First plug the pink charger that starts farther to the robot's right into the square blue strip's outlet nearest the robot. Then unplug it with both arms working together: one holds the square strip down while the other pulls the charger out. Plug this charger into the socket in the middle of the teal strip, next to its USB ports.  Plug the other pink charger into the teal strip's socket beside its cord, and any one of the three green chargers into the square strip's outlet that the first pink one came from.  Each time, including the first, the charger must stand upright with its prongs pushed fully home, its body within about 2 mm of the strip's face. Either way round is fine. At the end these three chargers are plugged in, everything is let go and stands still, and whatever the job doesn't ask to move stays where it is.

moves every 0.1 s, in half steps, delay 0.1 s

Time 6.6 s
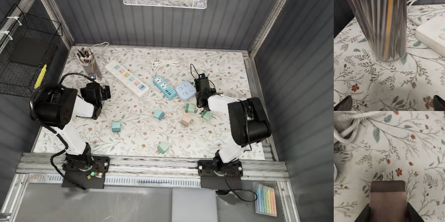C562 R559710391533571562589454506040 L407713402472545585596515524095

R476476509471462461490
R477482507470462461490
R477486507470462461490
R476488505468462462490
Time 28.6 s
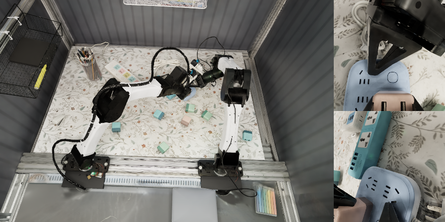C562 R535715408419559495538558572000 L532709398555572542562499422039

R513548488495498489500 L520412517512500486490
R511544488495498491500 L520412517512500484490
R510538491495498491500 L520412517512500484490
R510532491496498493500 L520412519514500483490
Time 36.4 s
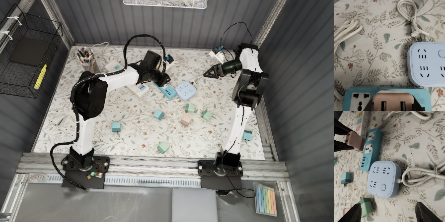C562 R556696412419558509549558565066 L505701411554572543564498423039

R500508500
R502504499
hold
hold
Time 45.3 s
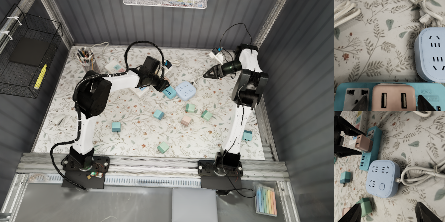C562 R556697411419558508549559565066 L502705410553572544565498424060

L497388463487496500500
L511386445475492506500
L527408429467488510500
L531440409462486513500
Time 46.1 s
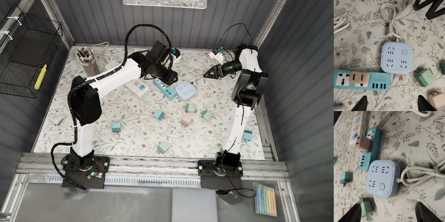C562 R556697411419558508549559565066 L511681394549580533570486430062

L521520423472478525500
L519526438477484521500
L516540435476484524500
L512550436476480526500
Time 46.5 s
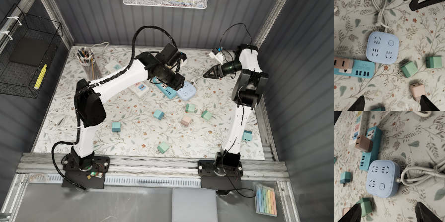C562 R556697411419558508549559565066 L517679383543586529575484435066

L519548430477478528500
L512542444482484524500
L513550440485484525500
L510558443485482527500
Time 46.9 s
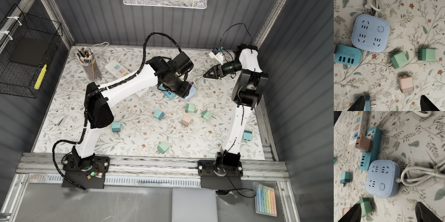C562 R556697411419558508549559565066 L522682373535590524579485441066

L515568437486478529500
L507560452489482526500
L504568451491484526500
L502574458493484525500
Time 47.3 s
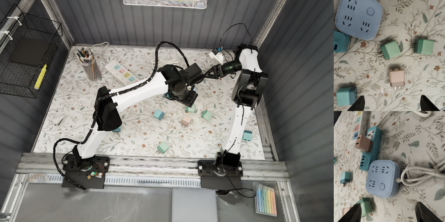C562 R556697411419558508549559565066 L527689364525594522585489448066

L508584456495482526500
L504594463495484526500
L500592466497486524500
L494580479498488521500
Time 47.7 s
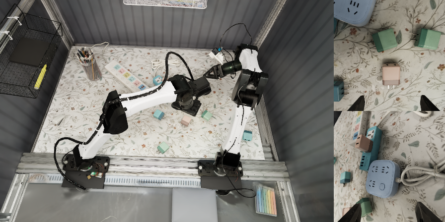C562 R556697411419558508549559565066 L530699358518596521588494453066

L488574489499490519500
L486564496501492516500
L486564494501496516500
L486560496501498516500
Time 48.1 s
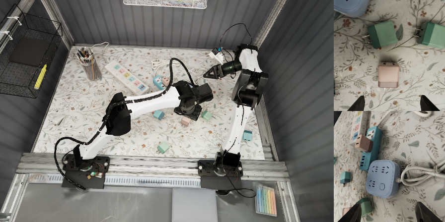C562 R556697411419558508549559565066 L530703357516596522590495456066

L486560496500498515500
L486560496500498515500
L484560494500498515500
L486556494500500515500
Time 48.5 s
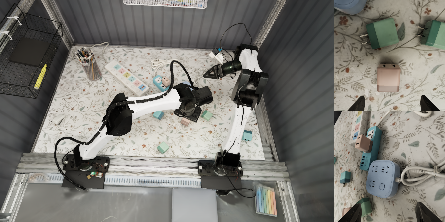C562 R556697411419558508549559565066 L530707357515596522590496457066

L486554494500500515500
L486548494500500515500
L486546494500500515500
L484544494500500515500
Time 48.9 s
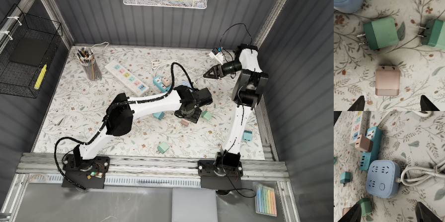C562 R556697411419558508549559565066 L531708357516596522590495457066

L482544495499500517500
L479542494499500517500
L479540494499500517500
L481532493498500515500
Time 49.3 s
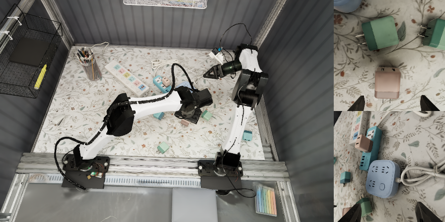C562 R556697411419558508549559565066 L530711357514596522590497457066

L484520494499500511500
L487510498500500506500
L491502498
L496500499
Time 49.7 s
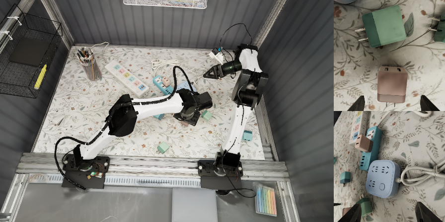C562 R556697411419558508549559565067 L528714356509597522590501457066

L500494500
L500494500
L502494499
L502494501
L502492501
L502492501
L502492501
L502492501
L508508506499504496500
L511518509498508494500
L514526511498508492500
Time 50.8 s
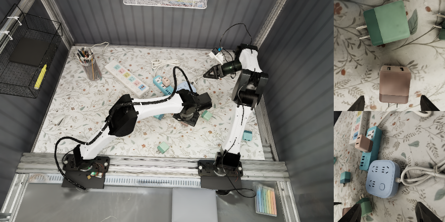C562 R556697411419558508549559565067 L528716356509597522590502456066

L512530507496508495500
L512528505498506492500
L510526505498506494500
L506530505497504497500
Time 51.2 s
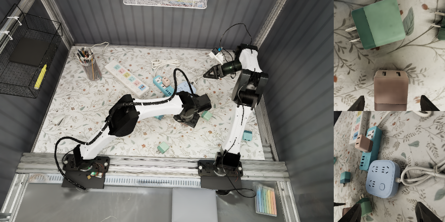C562 R556697411419558508549559565067 L529720356510597521588501453066

L511520507498504494500
L511516507498504494500
L506516507
L506508507
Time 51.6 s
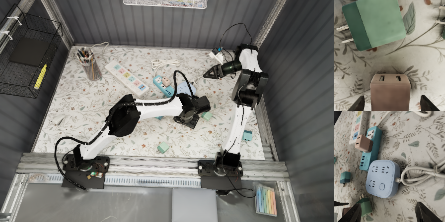C562 R556697411419558508549559565067 L529721356512597521588500452066

L504504507497502497462
L504504507497500497462
L504504507497500497479
L504504505498500499490
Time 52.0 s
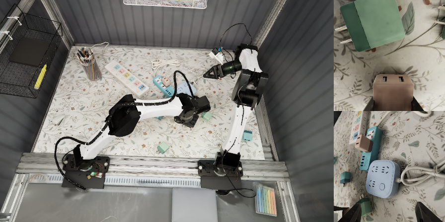C562 R556697411419558508549559565067 L529721356512597521588500452039

L504504507498500499490
L504504507498500499490
L504504507
L504502505
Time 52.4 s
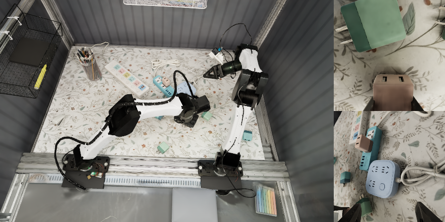C562 R556697411419558508549559565067 L529721356512597521588499453039

L505504503
L504506499
L501506498
L499504498
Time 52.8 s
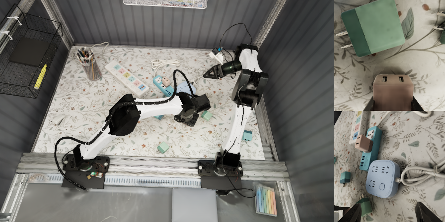C562 R556697411419558508549559565067 L530721357513597520588498453039

hold
L499502498
L499502498
hold
L498502499
L498502499
L488476495
L477452492500498500490
L452438487498490501490
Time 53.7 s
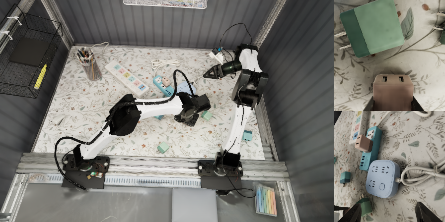C562 R556697411419558508549559565067 L529720357512597520588499452039

L428424482498484501490
L424418483501480498490
L421424486503476495490
L417440489505472496490
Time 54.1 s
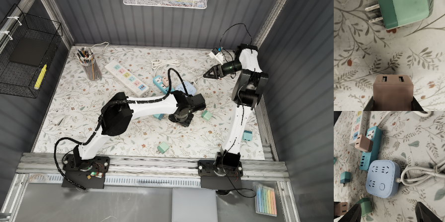C562 R556697411419558508549559565067 L518713352508598519591500458039

L411456489504470499490
L410466492506468498490
L408472492507468496490
L410474493509468495490
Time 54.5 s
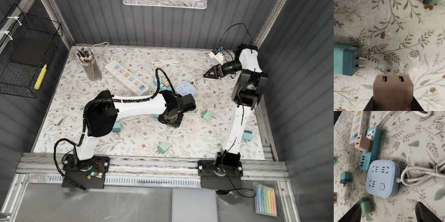C562 R556697411419558508549559565067 L505711349503598518595503468039

L415482494510468493490
L417490496512468492490
L420498497510468493490
L431506500511470495490
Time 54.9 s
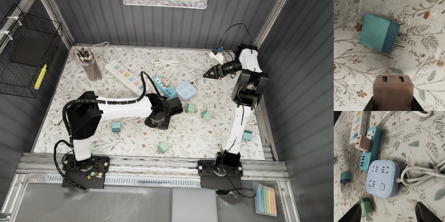C562 R556697411419558508549559565067 L489712345499598520598504482039

L447510503510474493490
L457514502510478493490
L464510505510480493490
L478500509510484493490
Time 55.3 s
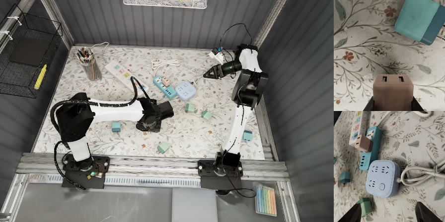C562 R556697411419558508549559565067 L482716344497598520599505490039

L484500511510486493490
L487502512509488495490
L484506509509490495490
L484506509508492498490
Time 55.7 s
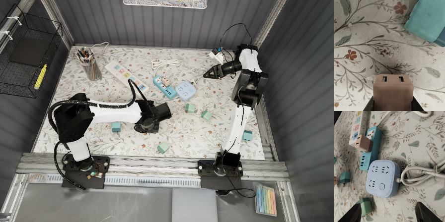C562 R556697411419558508549559565067 L481718344498598521600504493039

L483508507508492498490
L486508508508492498490
L483508507508492498490
L486504508508492498490
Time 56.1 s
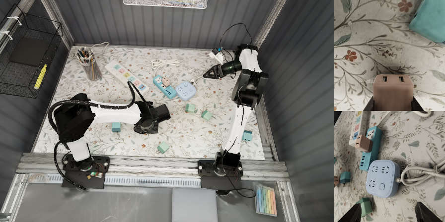C562 R556697411419558508549559565067 L481720344498598522600503494039

L488500508506492498490
L490496509506492498490
L488496508506494498490
L488496508506494498490
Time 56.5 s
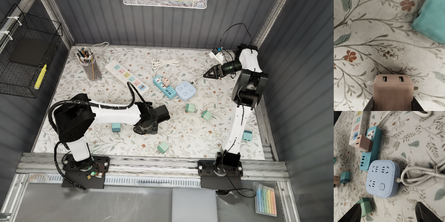C562 R556697411419558508549559565067 L481720344498597522600503495039

L488496508506494498490
L489494505506496498490
L491494505
L497494503
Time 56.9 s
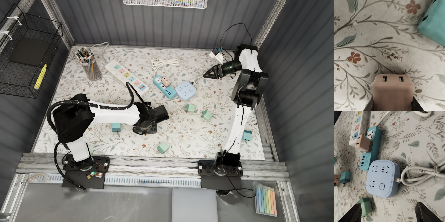C562 R556697411419558508549559565067 L479720345498597524600503497039

L501496502
hold
hold
hold
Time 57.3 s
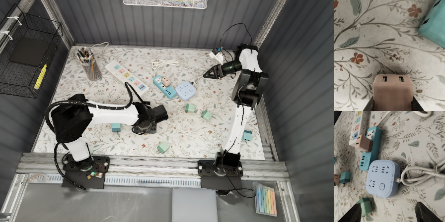C562 R556697411419558508549559565067 L479720345499597525600502497039

L502500499498500501526
L500500500498500501526
L502500499500500500518
hold
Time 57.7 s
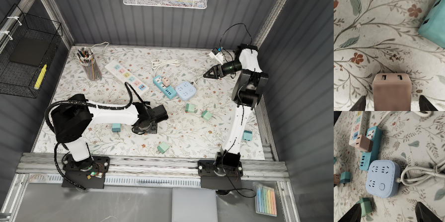C562 R556697411419558508549559565067 L479720345499597525600502497064

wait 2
L501480496
L500462494
L502444493490500503500
L505434496483502505500
L501448498467504508500
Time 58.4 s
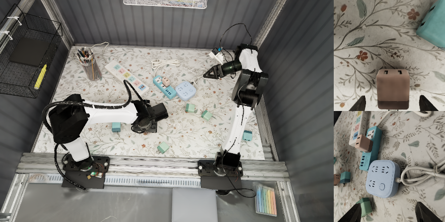C562 R556697411419558508549559565067 L480713346499597524600502498064

L490472495454504514500
L483498493442506515500
L483512486436508515500
L486514481431510508500
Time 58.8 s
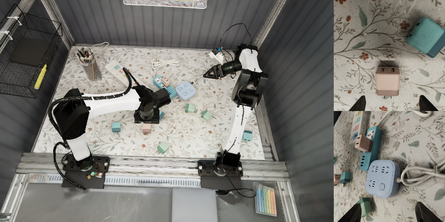C562 R556697411419558508549559565067 L481708350496600506600504500064

L492510479434508503500
L494508475448508501500
L496510472456506499500
L498512471459506496500
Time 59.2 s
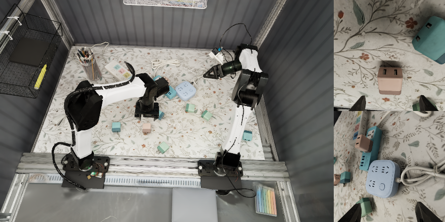C562 R556697411419558508549559565067 L480710351496599484600504498064

L500516479459502496500
L499516484463502496500
L501512481472502498500
L501506477480502498500
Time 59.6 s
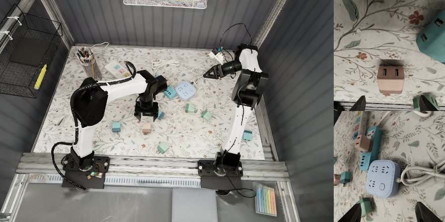C562 R556697411419558508549559565067 L479712351498596472600502498064

L502502479485502498500
L501502481485502500500
L501502481487502500500
L499502484488502502500
